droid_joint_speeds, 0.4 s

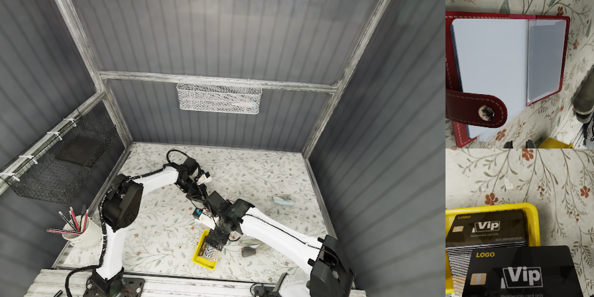R joints 52 84 64 -54 -3 -17, 180 -55 119, 11 25 -96, 94 -35 1, 84. L joints -27 123 90 -46 43 -11, 340 3 62, -19 -67 -71, -27 -66 70, 9. Camera -78 -69 843, 70 1 -71, 5 -100 3

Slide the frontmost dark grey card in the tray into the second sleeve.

[-0.57, -0.11, -0.38, 0.62, -0.40, -0.40, 0.14, 0.03, 0.03, -0.02, 0.02, 0.00, 0.04, 1.00]
